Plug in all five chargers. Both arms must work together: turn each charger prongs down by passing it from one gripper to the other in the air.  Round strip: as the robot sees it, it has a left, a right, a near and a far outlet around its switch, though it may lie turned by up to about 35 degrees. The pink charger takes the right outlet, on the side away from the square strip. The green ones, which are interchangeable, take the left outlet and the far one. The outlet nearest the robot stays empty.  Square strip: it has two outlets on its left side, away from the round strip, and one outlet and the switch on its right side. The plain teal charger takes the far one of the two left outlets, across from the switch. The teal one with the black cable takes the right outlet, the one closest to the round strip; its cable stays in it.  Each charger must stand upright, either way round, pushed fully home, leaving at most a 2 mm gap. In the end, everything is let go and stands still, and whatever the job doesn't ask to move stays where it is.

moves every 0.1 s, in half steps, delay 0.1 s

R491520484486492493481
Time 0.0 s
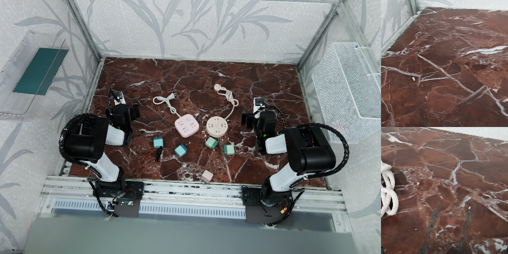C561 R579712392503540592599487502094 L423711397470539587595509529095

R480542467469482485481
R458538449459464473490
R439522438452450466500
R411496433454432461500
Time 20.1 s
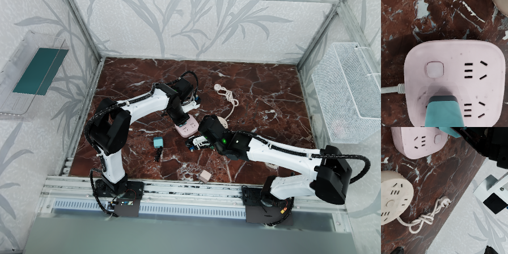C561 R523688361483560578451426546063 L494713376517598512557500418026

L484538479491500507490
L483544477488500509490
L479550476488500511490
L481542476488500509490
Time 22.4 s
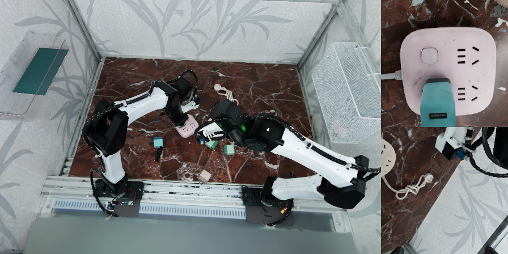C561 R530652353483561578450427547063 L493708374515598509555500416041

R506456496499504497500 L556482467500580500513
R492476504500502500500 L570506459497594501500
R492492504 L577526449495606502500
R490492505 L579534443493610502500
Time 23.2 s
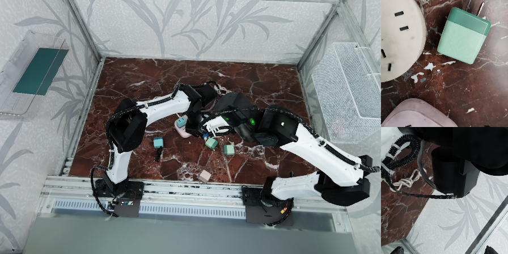C561 R531643352482561578451426546063 L516712362517598495465501406059

R494494504 L540514463493556495500
R499496504 L530508475495536496500
L518500485494520498500
L510498489494512498500
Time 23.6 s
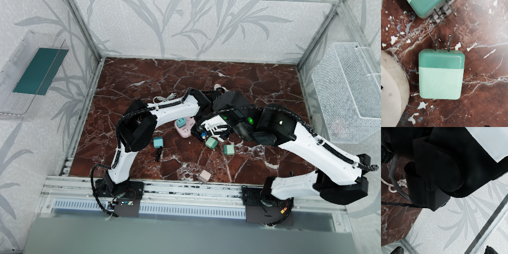C561 R530643353482560578451426546063 L521715358516598492447502415059

L508496490492508497500
L506498489492508497500
L504498489492506499500
L504498489492506499500
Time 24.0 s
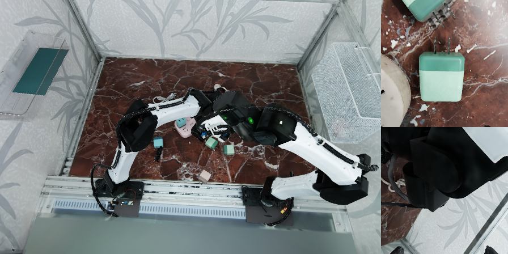C561 R530642353483560578452426546063 L522715358517598492445502417059

L503498491494504500500
L501498492494504500500
L500498494
hold
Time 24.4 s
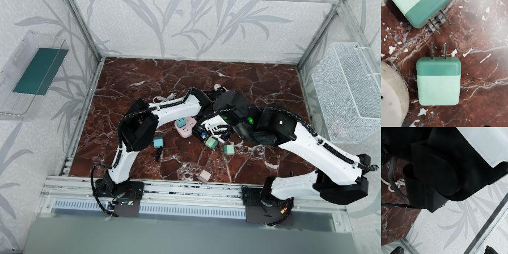C561 R530642353483560578452426546063 L522714357517598489443500418059

hold
hold
hold
hold
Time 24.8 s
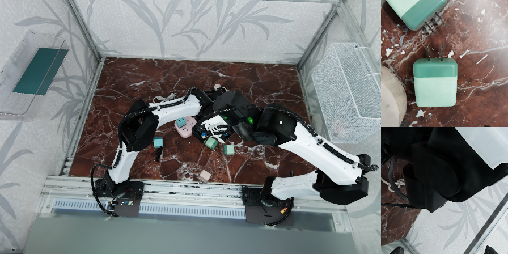C561 R530642353483560578452426546063 L522714357517598487443499418059

L508502501503498499500
L518504498503496499500
L534510489
L546514478
L544514477
L538512482503496499500
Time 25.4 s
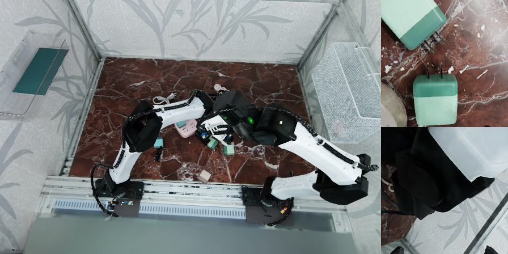C561 R530642353483560578452426546063 L526716354516598487442498419059

L528508499506496496500
L522506510506496494500
L518512515507496492500
L516522514506496494500
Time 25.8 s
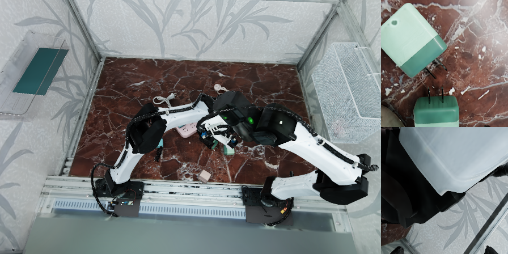C561 R530642353483560578452426546063 L531717352518598487441500419059

L511534510506496496500
L502546505
L494550500501496503500
L490546499501496504500
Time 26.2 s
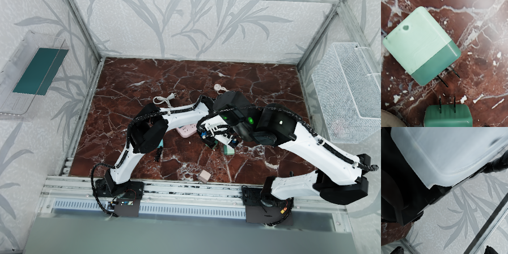C561 R530642353483560578452426546063 L532721352519597488441502419059

L488534498500496506500
L485524495500496506500
L487518495500496506500
L486516497501496504500
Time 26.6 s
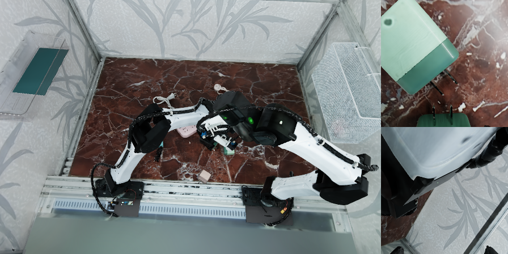C561 R530642353483560578452426546063 L531724352518598487441501419059

L488514498501496504500
L488514498501496504500
L490512499
L490512499
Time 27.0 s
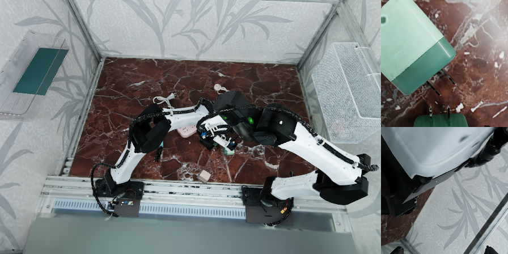C561 R530642353483560578452426546063 L531725352518598487441500419059

L494508500
L497504503
L499500504
hold
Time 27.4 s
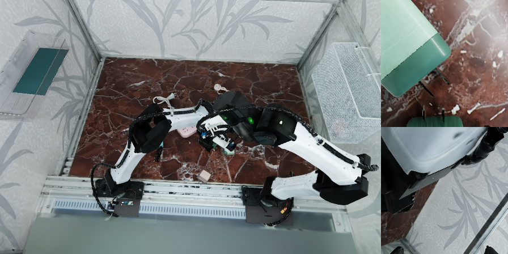C561 R530642353483560578452426546063 L530726351517598487442499419059

hold
hold
hold
L502496501
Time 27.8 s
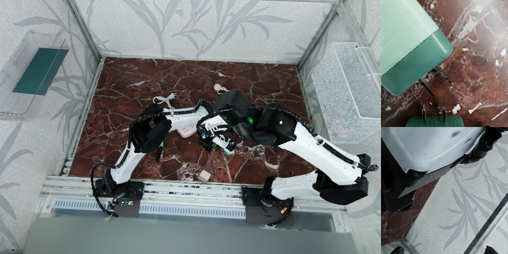C561 R530642353483560578452426546063 L529726352516598488442499418059

hold
L502496501
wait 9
L502498501500500500460
L502498501500500500460
L502498501501500498460
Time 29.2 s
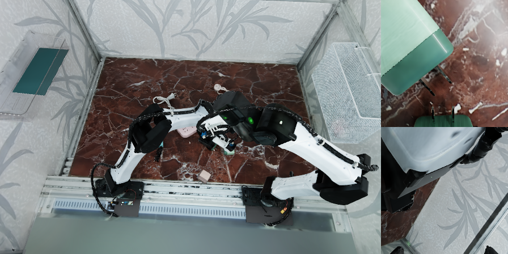C561 R530642353483560578452426546063 L529726352516598488442499418041

L502498501501500498460
L502498501501500498460
L500498500500500500460
L490488492496500505490
L477476486494500511490
R502510494494496498500 L476448502506508506490
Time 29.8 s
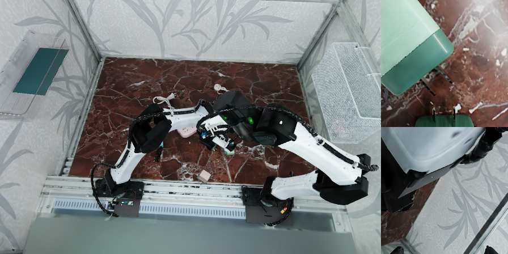C561 R530642353483560578452426546063 L529726351515598487442498418040

R505518487489494496500 L476424519520514503490
R526536475474490495500 L449414531540528506490
R545550467461486495500 L425412537554538508490
R578568460439490504500 L389428531566550523490
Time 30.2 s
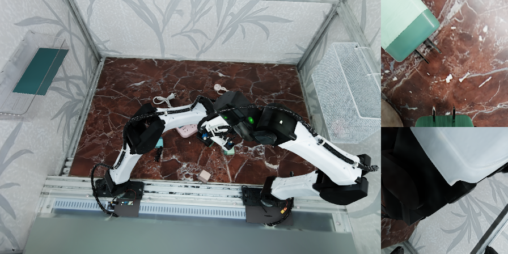C561 R531645352482565574450429550063 L525717353513599496437505423040

R599580448422494511500 L368446526575556535490
R586592448409506519500 L378456521578558542490
R555598447400512524500 L397452523581556546490
R501596456398522532500 L432446525584554544490
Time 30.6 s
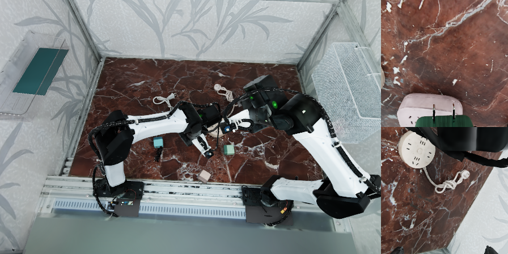C561 R551655351483586548464450578063 L504706352500595531415516451040

R464586464398534538500 L453444524585552547490
R418574475404540543500 L484442520587548548490
R391566483408548544500 L506440519588544550490
R372552491422546542500 L537440515585540547490
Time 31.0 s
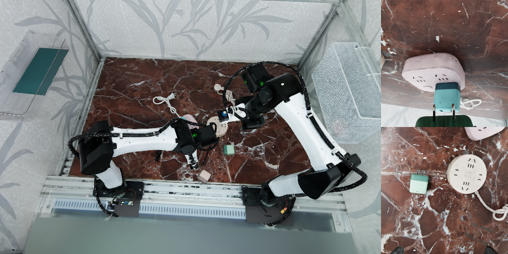C561 R546669352477597512482484597063 L501700351497579561403511480040

R361546498431542539500 L555444511583534546490
R383532490447532530500 L562462509570526542490
R410522485458522523500 L567468509560518534490
R452506479472512513500 L547472510541510521490
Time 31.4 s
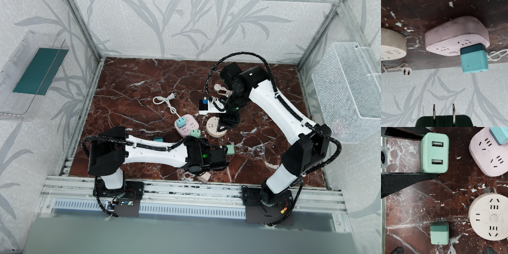C561 R527679354464592488502514599063 L511695349499553585401491505040

R478498478480504508500 L528478510526504511490
R489496477485502505500 L509484512516500508490
R492496476485500505500 L502488511515498505490
R492498476486500504500 L500490511513498507490
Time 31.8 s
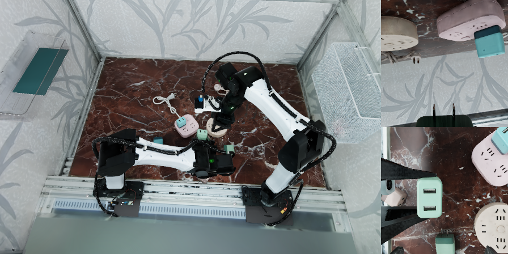C561 R525679354462591486504516599063 L515694349500548588401488507040

R492498476486500504500 L500492511513498507490
R492498476486500504500 L500494511513498507490
R493498476486500504500 L499494510513498507490
R495498479488500504500 L499494508511498506490
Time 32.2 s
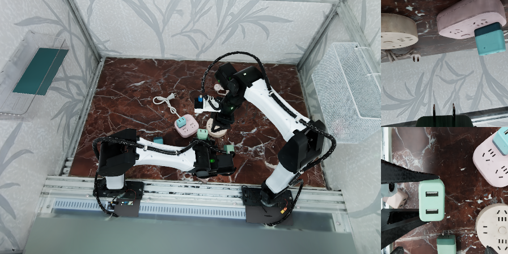C561 R525679354461591485504518598063 L515694349499547588401487506040

R497500484490500503500 L500494506508498503490
R500500489493500502500 L499494504
R500502494
R501502496
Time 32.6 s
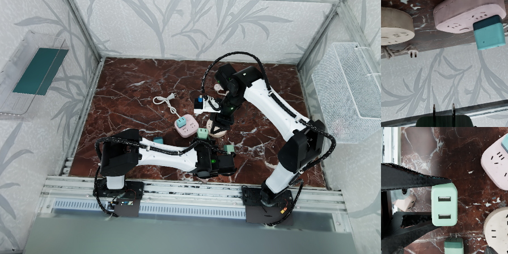C561 R524679352460590481503522598063 L515693350498543590401485505040

hold
hold
hold
R485508512506502502500
R471512522509504503500
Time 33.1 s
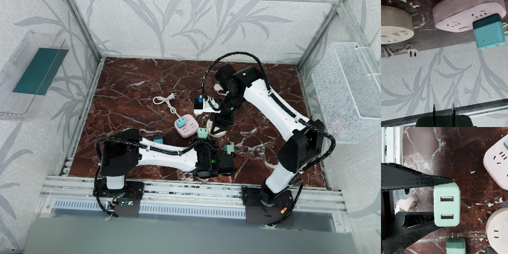C561 R524679351460589481504523597063 L515693350498543590401485505040

R448530522509502503500
R436546518508502503500
R446556509504500501500
R460556501
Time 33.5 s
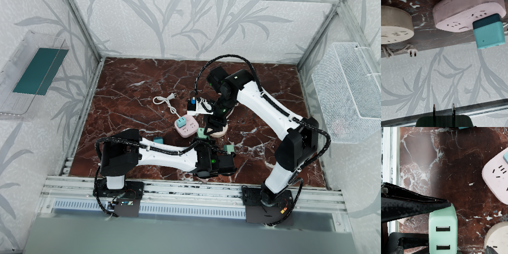C561 R517683351459589481502522598063 L515693350498543590401485505040

R484538497503500499480
R498524493501500496480
R502510501503500497489
R503508503
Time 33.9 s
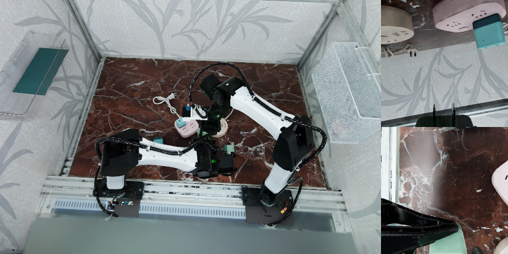C561 R514689349460589478502524597044 L515693350498543590401485505040

R502506505
R502506505
R502506505
R502504507
R502502507
R502500505
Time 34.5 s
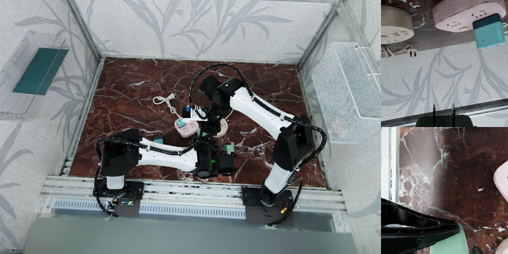C561 R514690349461589478502524597044 L515693350498543590401485505040

hold
hold
hold
hold
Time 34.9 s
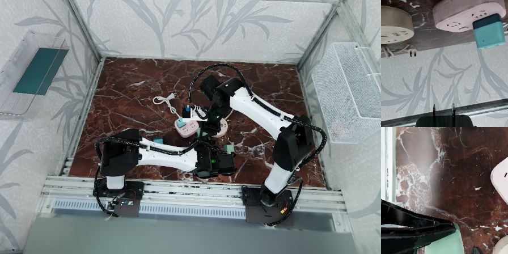C561 R514690349461590480502523597044 L515693350498543590401485505040

hold
hold
hold
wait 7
R500500500500500500460
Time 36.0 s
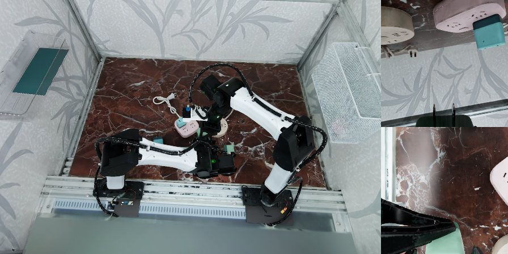C561 R514690349461590480502523597044 L515693350498543590401485505040

R500500500500500500460
R498500499499500502474
R498500499499500502474
R498500499499500502474
L489498496501498504524
L479498493500496506524
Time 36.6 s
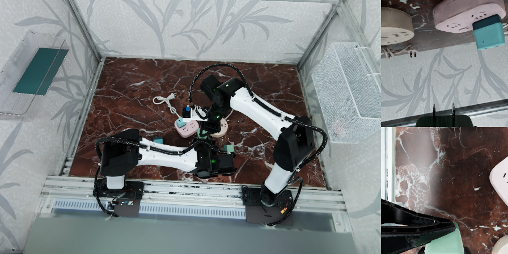C561 R514690350461590480502523597026 L515693350498543590401485505040

R501500503502498501490 L476486471500494506522
R502500507504496499490 L480472448501494504500
R512504527511494498490 L497472435494492494500
R521512550520492497490 L505484436486488486500
